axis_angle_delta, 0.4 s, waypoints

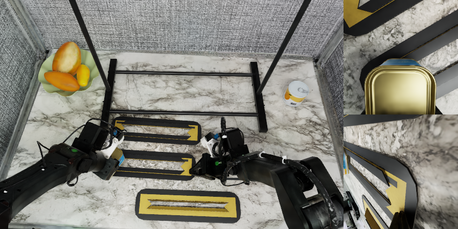R 252 -100 14, 7 73 -68, -1 -68 -74, 0. L 269 174 39, 30 -18 -94, -55 -84 -2, 54. Camera -42 -30 893, 50 0 -87, 1 -100 0

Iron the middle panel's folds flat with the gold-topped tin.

right position: -1.3 -1.3 -2.3; rotation: -0.82 0.53 -0.20 7.2
left position: 0.4 -0.3 0.3; rotation: -0.59 -0.80 0.06 1.1; gripper: 4.3
